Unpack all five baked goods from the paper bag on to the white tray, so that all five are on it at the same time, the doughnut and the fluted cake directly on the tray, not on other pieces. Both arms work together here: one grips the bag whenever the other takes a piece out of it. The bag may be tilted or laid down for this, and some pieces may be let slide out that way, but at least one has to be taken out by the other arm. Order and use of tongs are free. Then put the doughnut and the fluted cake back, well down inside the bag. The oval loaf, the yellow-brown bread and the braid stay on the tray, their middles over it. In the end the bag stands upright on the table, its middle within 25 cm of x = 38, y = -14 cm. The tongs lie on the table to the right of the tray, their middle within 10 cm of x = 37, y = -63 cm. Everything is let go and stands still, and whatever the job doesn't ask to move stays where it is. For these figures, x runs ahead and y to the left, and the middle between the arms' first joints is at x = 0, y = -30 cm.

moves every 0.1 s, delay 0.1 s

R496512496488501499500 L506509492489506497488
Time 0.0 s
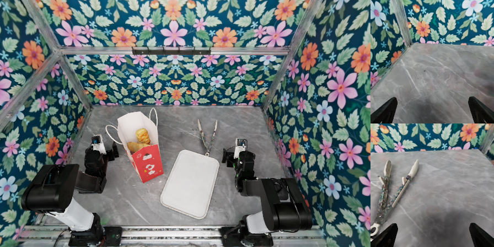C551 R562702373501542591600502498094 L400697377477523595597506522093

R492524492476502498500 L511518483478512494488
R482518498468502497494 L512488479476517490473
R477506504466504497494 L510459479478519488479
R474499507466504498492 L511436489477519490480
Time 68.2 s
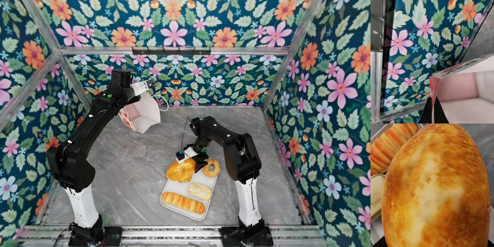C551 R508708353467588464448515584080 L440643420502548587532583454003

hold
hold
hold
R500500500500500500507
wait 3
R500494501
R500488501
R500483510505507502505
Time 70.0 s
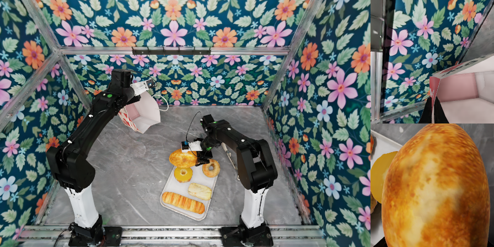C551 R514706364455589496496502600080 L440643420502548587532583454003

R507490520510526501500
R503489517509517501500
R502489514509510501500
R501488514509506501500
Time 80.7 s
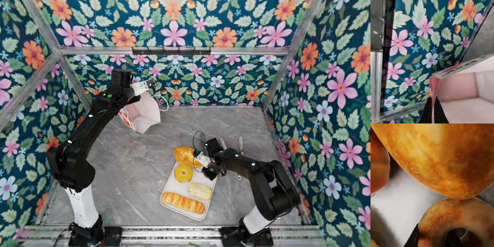C551 R529718347483597514566501575031 L440643420502548587532583454003

R503436491496500500490
R482419513505502509490
R462409533513504517490
R439416546517509526490
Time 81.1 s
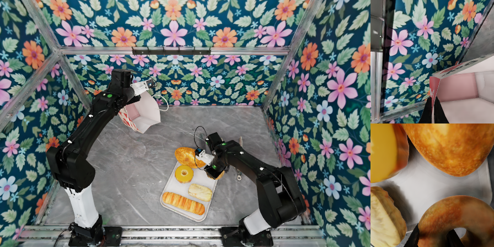C551 R529702346483598509569505572031 L440643420502548587532583454003

R423424552518513532490
R414431554517515536490
R410433559517517538490
R410428562518519540490
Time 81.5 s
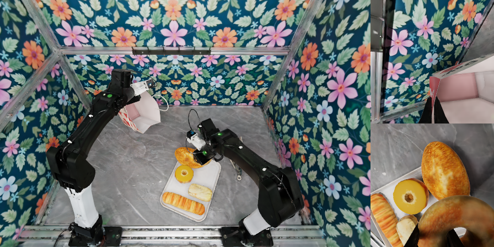C551 R509688356464591520576516563031 L440643420502548587532583454003

R409421563520520541490
R408414563521520542490
R409409563521521543490
R411408561520521543490
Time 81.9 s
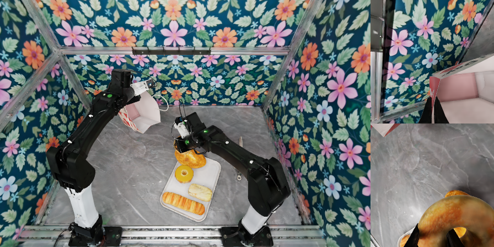C551 R486679369446577534580534549031 L440643420502548587532583454003

R414407559520522543490
R428415548517518537490
R442422538514514532490
R464429527514509525490
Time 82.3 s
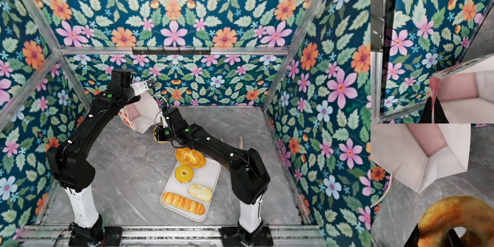C551 R464672379437562547578551536031 L440643420502548587532583454003

R478433521514506520490
R486437517515504517490
R486438515516502515490
R486438515517501515490
